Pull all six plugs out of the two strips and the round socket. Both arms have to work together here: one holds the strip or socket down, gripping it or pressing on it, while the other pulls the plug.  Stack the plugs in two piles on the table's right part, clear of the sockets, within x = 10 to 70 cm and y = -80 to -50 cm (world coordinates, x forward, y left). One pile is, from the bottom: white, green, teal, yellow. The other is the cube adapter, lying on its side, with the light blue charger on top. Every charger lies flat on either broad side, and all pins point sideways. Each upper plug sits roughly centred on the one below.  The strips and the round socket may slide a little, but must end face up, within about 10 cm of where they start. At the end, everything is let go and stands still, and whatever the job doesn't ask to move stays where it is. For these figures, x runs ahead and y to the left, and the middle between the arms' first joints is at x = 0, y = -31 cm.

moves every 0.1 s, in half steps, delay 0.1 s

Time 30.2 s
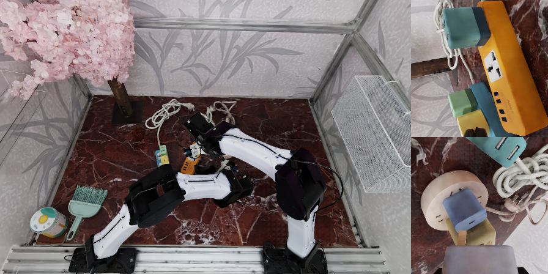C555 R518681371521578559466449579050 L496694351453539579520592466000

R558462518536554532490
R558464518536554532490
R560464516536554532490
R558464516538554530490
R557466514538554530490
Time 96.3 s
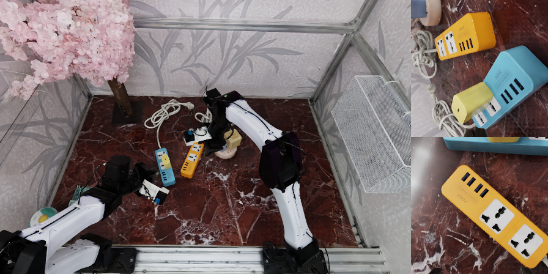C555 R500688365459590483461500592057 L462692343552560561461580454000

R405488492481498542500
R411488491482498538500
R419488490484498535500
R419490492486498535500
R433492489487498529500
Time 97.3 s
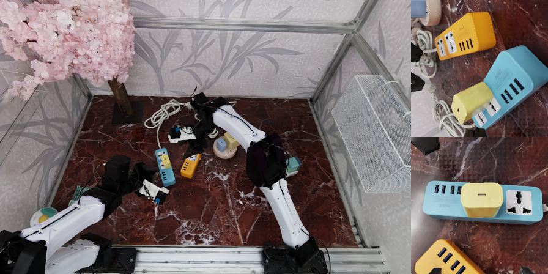C555 R482690364440575474461501592057 L462692343551560561461580454000

R458500489493498516500
R459504487493498516500
R463506484490498514500
R467506483490498512500
R471506485490498512500
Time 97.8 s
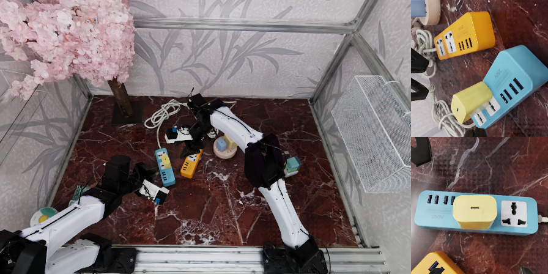C555 R478691364438574475461498592057 L461692343551560561462580454000

R475506484488498510500
R477506484488498510500
R477506484490498510500
R477502484490498510500
R481500485492498510500
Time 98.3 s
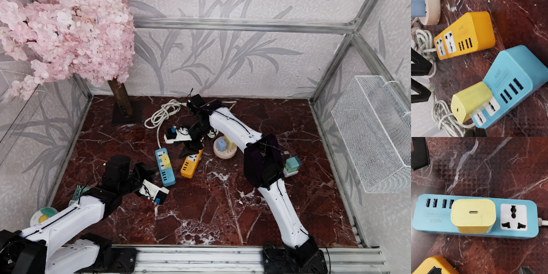C555 R477691364436573474461499592057 L461692343551560561462580454000

R486500490493498507500
R493500495495498505500
hold
hold
R501492504
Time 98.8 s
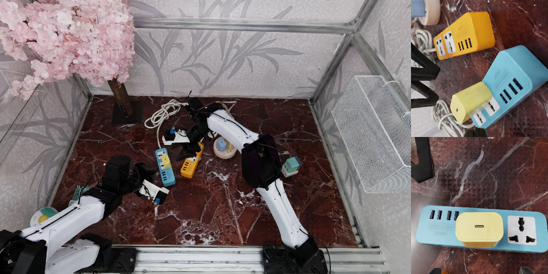C555 R475693362434569470460502592057 L461692343551560561462580454000

R501488504
R501490504
R501492504
R503494504
R503496504
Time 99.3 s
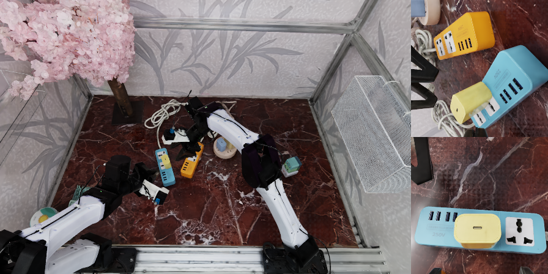C555 R474692362434569470460501592057 L461692343551560561462580454000

R502496502
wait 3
R491510493 L509514507500502500500
R481524487502502498500 L519526515
R473534484 L522534523502504500500
R470536481 L523522528506504497500
R467524487 L522506533511502496500
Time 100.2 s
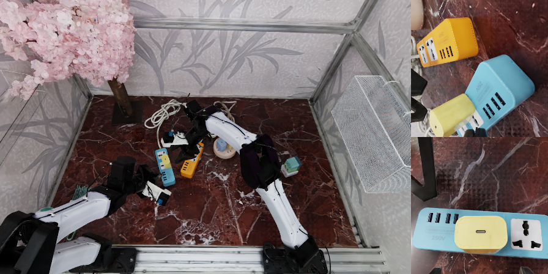C555 R473695360434569469460503591057 L463700343551565557459576450000

R479518498 L519492529513502496500
R486522500 L519488527513502496500
R488524500 L514490524513500496500
R489528496 L514494522511500496500
R486532492 L512496520510500496500
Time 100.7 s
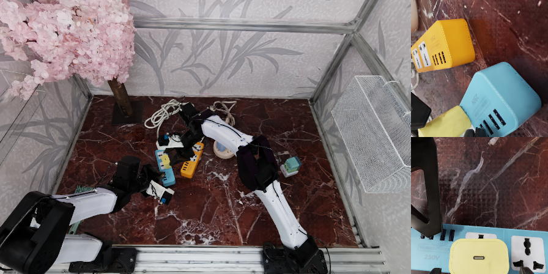C555 R468697359433568470460500591057 L465703346551564557459577451000

R486536492 L511498518510500496500
R487536494 L511500518508500497500
R491534495 L511498516508500497500
R495534497499502494500 L508492513508500497500
R500536498499502494500 L506486511510500496500
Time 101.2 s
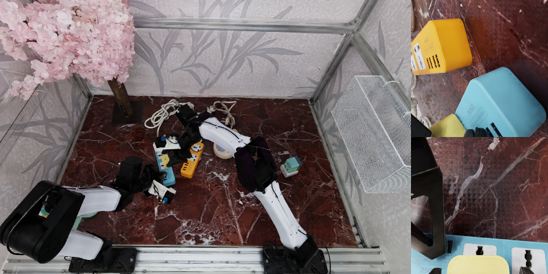C555 R466697358433568471459499591057 L466706347551563558460577451000

R502536498497502492500 L506486509508500497500
R502536498497502492500 L505488507506500497500
R504536497497502492500 L505490507506502497500
R502530498499502494500 L505490507
R502518498 L505492505
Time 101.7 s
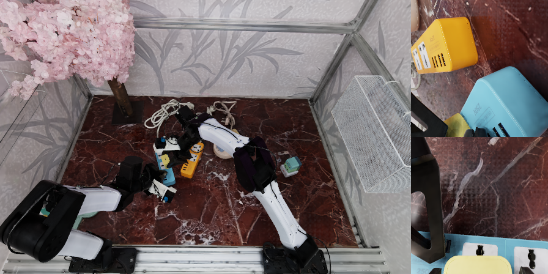C555 R466700358433569471460500592057 L467705348552561559460579453000

R500508498 L503496504
hold
hold
hold
hold
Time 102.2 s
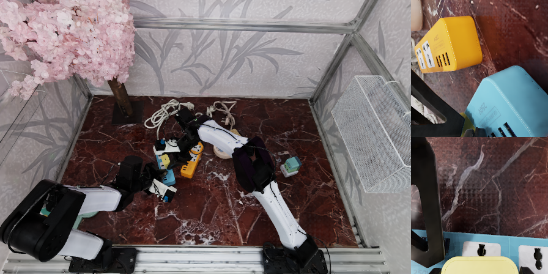C555 R466702358434570471460500592057 L467704349552561560461580454000

hold
R500496500
R500496500
R500496500
R500496500500500500472 L497516494496498503500
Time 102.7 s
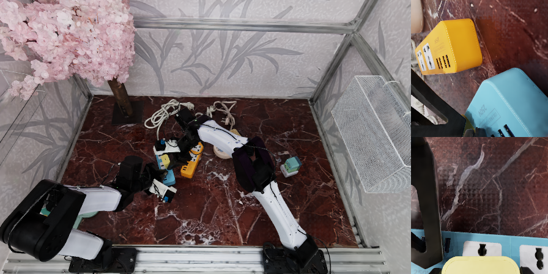C555 R466702358434570471460501592057 L467704348553560559461580454000

R500496500500500500472 L492534489493498505500
R500496500500500500485 L481556475486496511500
R500496500500500500487 L473570460478494514500
R500496500500500500487 L467576449474492517500
R500496500500500500487 L465574449472492517500
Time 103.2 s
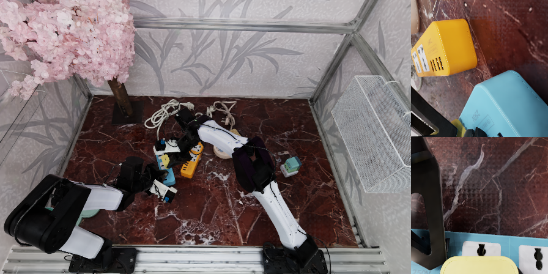C555 R466702358434570471460501592042 L467706349553560560460580455000

L467572451472492517500
L467572449471492517500
L467572449471492517500
R494466499501498508490 L467572449471492517500
R488436500502498514490 L467572449471492517500
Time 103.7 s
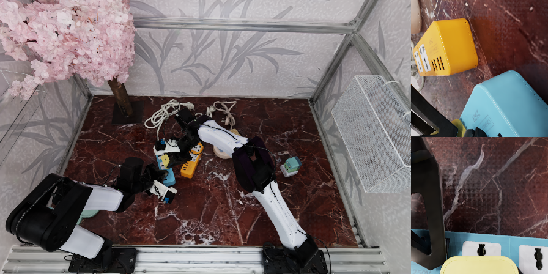C555 R466702358434570471460501592042 L467706349554559560461581456000

R488438500502498514490 L469570449468494516500
R482408499504496522490 L469570451468494516500
R475382498505494528490 L469570451466494516500
R475382498505494528490 L471570450466494516500
R475386498505494528490 L469570449466494516500
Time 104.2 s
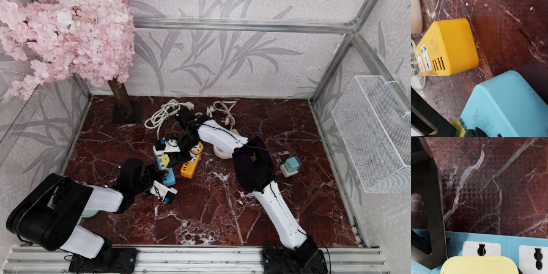C555 R466701358435570471460501592042 L467706349554558561461582457000

R475388496503494530490 L469572449466494516500
R473388497503494530490 L469572449466494516500
R473388497503494530490 L469572449466494516500
R475392496503494530490 L469572449466494516500
R475398494503494530490 L468574447464494516500
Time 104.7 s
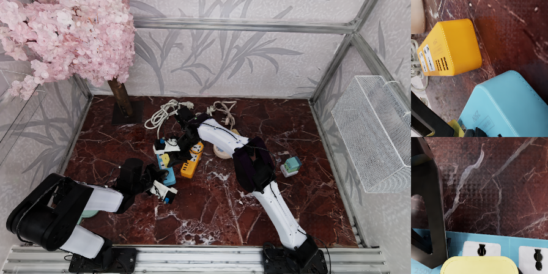C555 R466699358435570471460501592042 L468706349554557562461582458000

R481426495502494524490 L473570448466496516500
R497506496 L473570448466496516500
R506582499489500486490 L471570448466494516500
R513612502486504478490 L471570448466494516500
R513604502488504478490 L471570448466494516500
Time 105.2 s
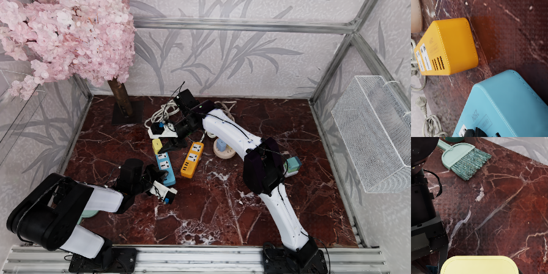C555 R461675358422556472458487590042 L467706349553558562461582457000

R511580502493504483490 L469570451466494516500
R507540507500502490490 L469570451466494516500
R503508508503502495490 L469570451466494516500
R499492508 L477552459472496513500
R499490506 L482536469475496510500
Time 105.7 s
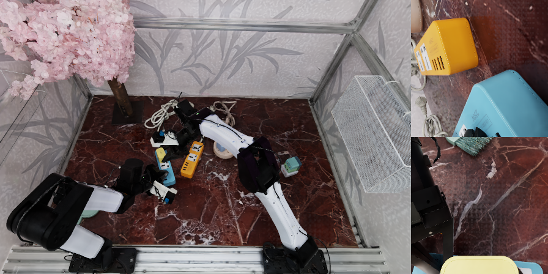C555 R463688357427561469458496591042 L467706349553558562461582457000

R499490504 L485526474479498508500
R498492502 L485526474479498508500
R500496500 L489516482485498505500
R500496500 L493510485489498504500
L496504489490500502500
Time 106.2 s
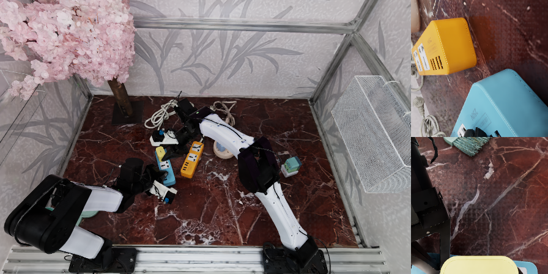C555 R463687358427562470458495591042 L467706349553559561460580456000

L497498492492500501500
L499494496494500501500
L502488500498500498500
L505484503
L503484504500500498500
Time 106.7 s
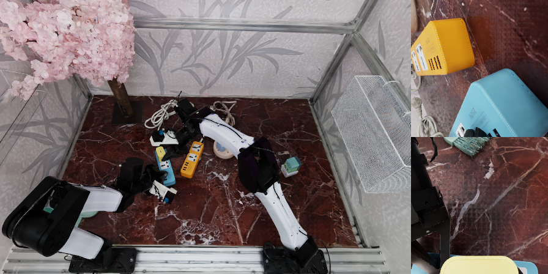C555 R463687358427562470458495591042 L467706348552561560460579454000

L503484504
L503484504
L503484504
L503484504
L501484506
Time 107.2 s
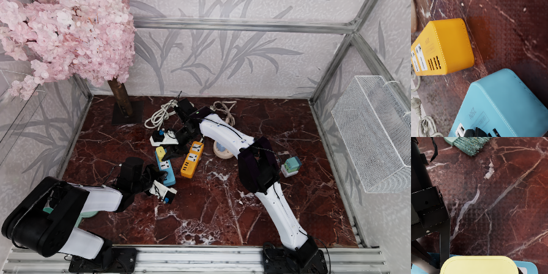C555 R463687358427562470458495591042 L467706348552561559459579454000

L503484506
L505484507
L505484507505500495500
L506484509505500495500
L506484509507500495500
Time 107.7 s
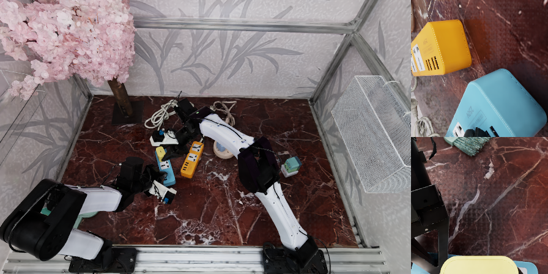C555 R463687358427562470458495591042 L467706347551563558459578452000

L506486509508502497500
L506486509508502497500
L506486509508502497500
L505488507506502497500
L505490505
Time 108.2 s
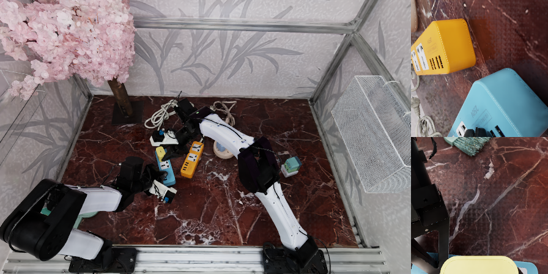C555 R463687358427562470458495591042 L467705348552562559460579453000

L503494504
L502496502
hold
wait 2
R523500502505502493490 L493488495
R547498504507502484490 L488476492
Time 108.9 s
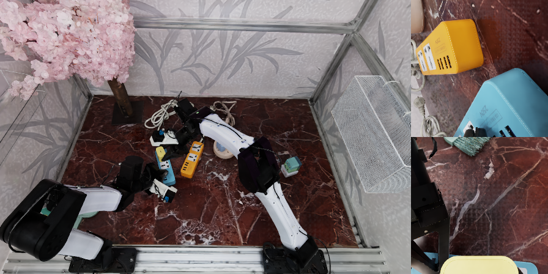C555 R463687357427562470458495591042 L467704349553560560461580455000

R573498501510504476490 L480462481
R592482506517506471490 L473462474
R603468507521506468490 L467470463491500506500
R603462507525506467490 L466480455487500506500
R602470503522504466490 L475502462485500507500
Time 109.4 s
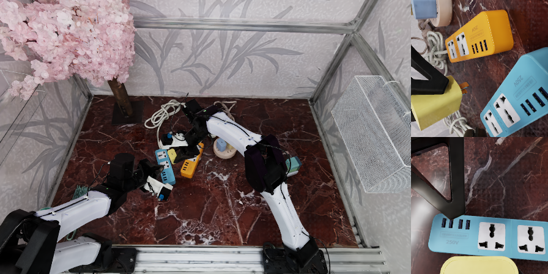C555 R475689357437573473459498591042 L464691347554554564463584460000

R606482500520504462490 L485520470483500507500
R609490499519504460490 L490532479483500507500
R611490499519504460490 L492530487485500507500
R613486499519504460490 L492522491489500504500
R611482499519502460490 L495518493490500504500
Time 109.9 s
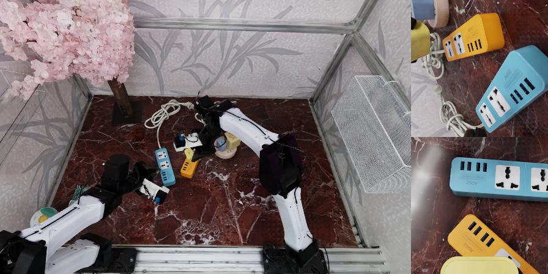C555 R493688358452586482461497592042 L462690344553558562462582457000

R611482499519502460490 L495516495492500503500
R613484499519502458490 L497512496
R615486496517502458490 L498506500
R617484498517504458490
R617484496517504458490
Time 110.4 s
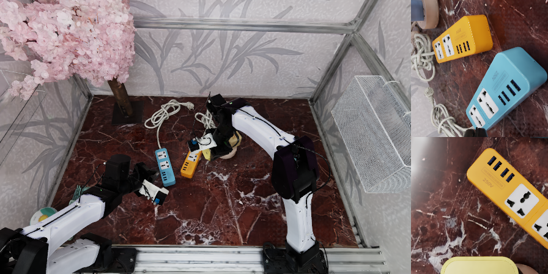C555 R510686358470595491461496592042 L462693343552561559460579454000

R617482496517502458490
R617482496517502456490
R617482496517502456490
R619482496517502456490
R621480495517502456490
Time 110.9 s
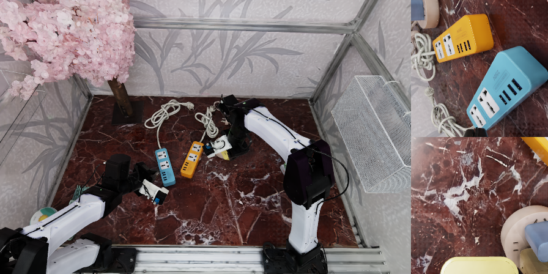C555 R526685358489599499462496592042 L462693343552561560460579454000

R621478495516502455490
R619478496516502455490
R619478496516502455490
R619478496516502455490
R620476499516502455490
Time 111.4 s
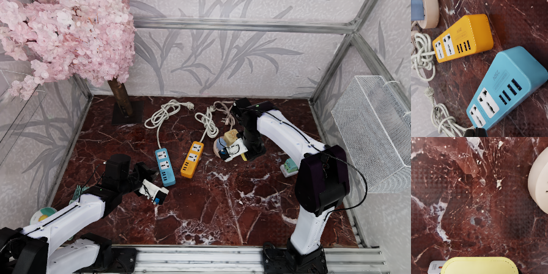C555 R547684357512599507463498593042 L462693343552561559460579454000

R618476502518502454490
R616476502518502454490
R616474502518500452490
R616472504518500452490
R616470504518502452490
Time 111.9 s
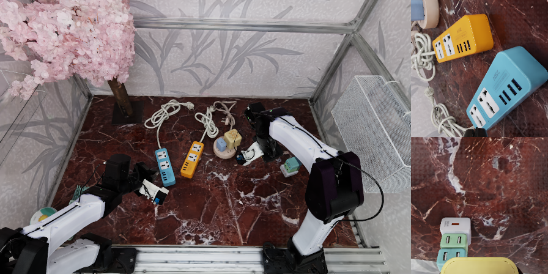C555 R565684357533593513465499594042 L462693343552561559460579454000

R616472504518502452490
R614472502518502450490
R608478504518502452490
R598480505516502455490
R584480506516502461490
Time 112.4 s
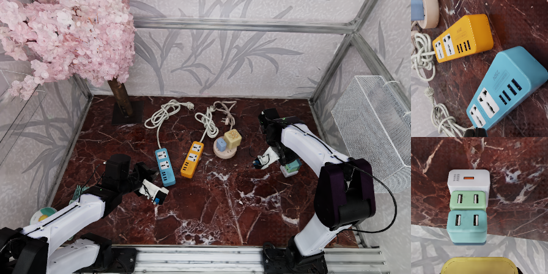C555 R584684357552583518466501594042 L462693343552561559460579454000

R560488508513500467490
R541494505512500476490
R531498503511500480490
R527498501509502482490
R527496501507502483490
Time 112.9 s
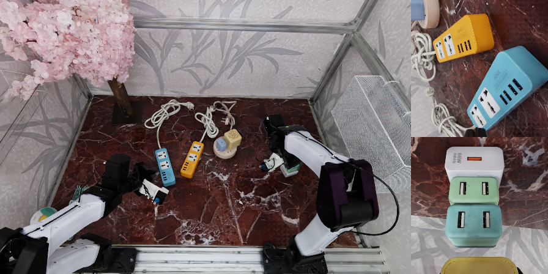C555 R590688357560577522466500594042 L462693343553561560460579454000

R526496499505502483490
R526498498503504483490
R525500494501504484490
R523502494501504484490
R523502492499504484490
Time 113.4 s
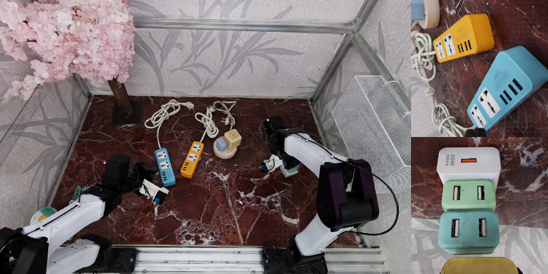C555 R591689358560576524466498594042 L462693343553561560460579454000

R523500492499504484490
R523496492500504486490
R523496492500504486490
R523496490497504484490
R523496490497502484490
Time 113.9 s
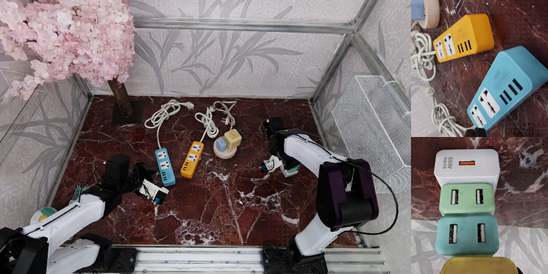C555 R591690358561576524466497594042 L462693343553561560460579454000

R519496491498502486490
R515496493498502490490
R510494498499502494490
R504496499
hold
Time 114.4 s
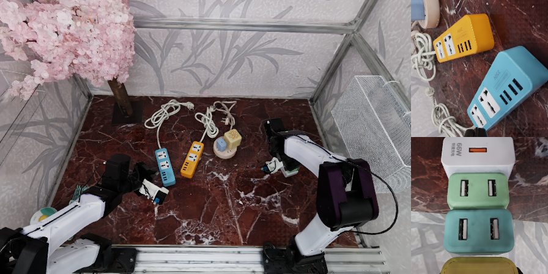C555 R594690357565572523467500594042 L462693343553561560460579454000

hold
hold
hold
R498500502500498500517
R498498502500498500517
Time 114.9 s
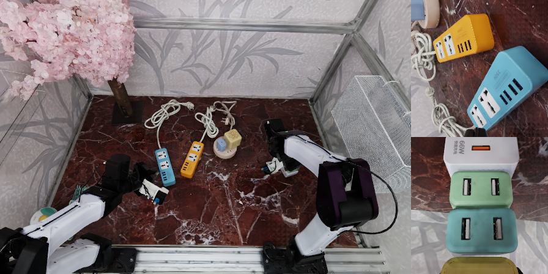C555 R594690357566572523467500595042 L462693343553561560460579454000

R496498503502500502513
R496498503
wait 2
R487480498 L515498505492496491540
R475460496502498502500 L529498513487492484540
R462440492503500508510 L547494524479486475540
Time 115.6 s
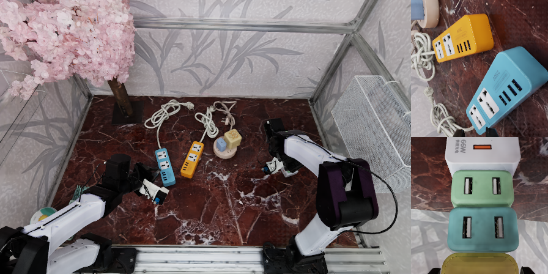C555 R594689357566572522467501594058 L462693343552561559462579452027

R453428486506504511510 L557484535476482468516
R455440484512512524506 L560480540473478464509
R456462481517518538500 L558478543471476462500
R458486483518520548500 L560482540469476463500
R457498487519522551500 L559484538469476461500
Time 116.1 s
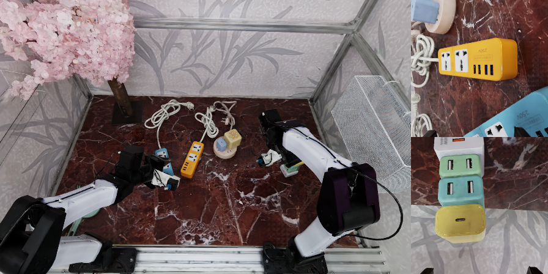C555 R586679358560576525471491595068 L472693349558562554481574436055

R453502498522522555500 L561484536469476461500
R450502503524522557500 L563484534469476461500
R449502509526522556500 L565482535469476461500
R447502511528524558500 L565482535468476459500
R447504511528524558500 L563482536467476459500
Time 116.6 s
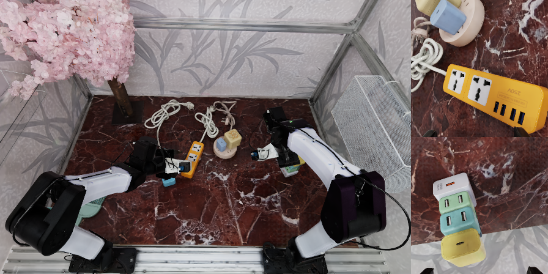C555 R579680357541587527488475596068 L483692357563559551505562422055

R447510511526524558500 L563484536467476459500
R445510512526522558500 L565484535467478461500
R444508516527522560500 L565484535467478461500
R444504518529522560500 L565486535467478461500
R443500520529522560500 L565486535467478461500
